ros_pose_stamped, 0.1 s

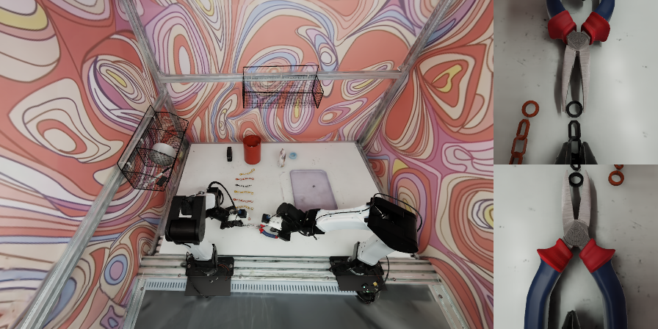R 145 28 18, 12 55 -82, 98 -21 0, 0. L 180 179 14, -11 -69 -71, -99 16 0, 9. Camera -154 115 880, 63 3 -78, 0 -100 -4
right_pose: {position: {x: 0.1452, y: 0.0279, z: 0.0177}, orientation: {x: -0.743, y: -0.600, z: -0.232, w: 0.186}}
right_gripper: {position: 0.0000}
left_pose: {position: {x: 0.1799, y: 0.1791, z: 0.0139}, orientation: {x: 0.601, y: -0.703, z: 0.246, w: 0.290}}
left_gripper: {position: 0.0087}

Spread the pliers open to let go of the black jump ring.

right_pose: {position: {x: 0.1481, y: 0.0269, z: 0.0186}, orientation: {x: -0.742, y: -0.599, z: -0.235, w: 0.187}}
right_gripper: {position: 0.0003}
left_pose: {position: {x: 0.1799, y: 0.1790, z: 0.0139}, orientation: {x: 0.601, y: -0.703, z: 0.246, w: 0.290}}
left_gripper: {position: 0.0058}
